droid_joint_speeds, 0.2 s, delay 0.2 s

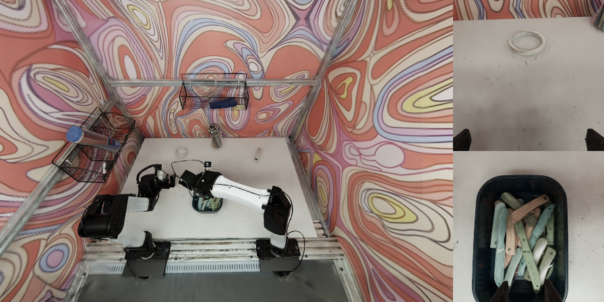R joints 64 105 94 -64 28 61, 244 19 185, 52 1 -85, -2 -100 -3, 30. L joints 1 89 19 45 8 1, 376 283 84, 90 -13 -42, -12 -99 4, 93. Camera -120 -68 896, 64 0 -77, -1 -100 -1

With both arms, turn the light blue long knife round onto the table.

[0.08, 0.18, 0.29, -0.19, -0.06, 0.08, 0.68, 0.00, 0.00, 0.00, 0.00, 0.00, 0.00, 0.00]
